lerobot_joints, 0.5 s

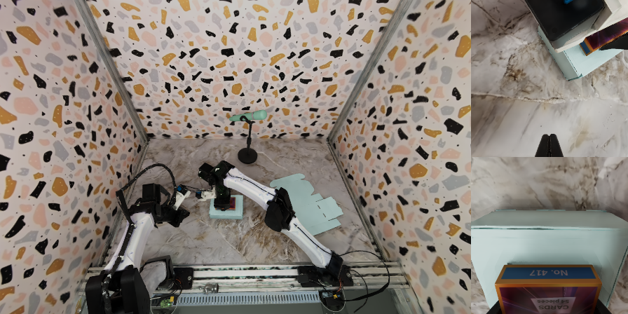R joints 54 151 149 -90 -1 -33, 285 93 57, -1 -2 -100, 100 -4 -1, 60. L joints 10 61 37 -49 34 33, 215 245 99, 34 -51 -79, -54 -79 28, 0. Camera -129 63 868, 65 -3 -76, -2 -100 2
{"right_j1.pos": 54.4, "right_j2.pos": 150.8, "right_j3.pos": 148.8, "right_j4.pos": -89.5, "right_j5.pos": -0.7, "right_j6.pos": -33.4, "right_grip.pos": 65, "left_j1.pos": 9.6, "left_j2.pos": 61.0, "left_j3.pos": 36.7, "left_j4.pos": -48.6, "left_j5.pos": 33.7, "left_j6.pos": 33.0, "left_grip.pos": 0}

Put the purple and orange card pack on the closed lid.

{"right_j1.pos": 54.4, "right_j2.pos": 149.4, "right_j3.pos": 147.8, "right_j4.pos": -88.2, "right_j5.pos": -0.5, "right_j6.pos": -33.3, "right_grip.pos": 88, "left_j1.pos": 9.6, "left_j2.pos": 61.0, "left_j3.pos": 36.7, "left_j4.pos": -48.6, "left_j5.pos": 33.7, "left_j6.pos": 33.0, "left_grip.pos": 0}
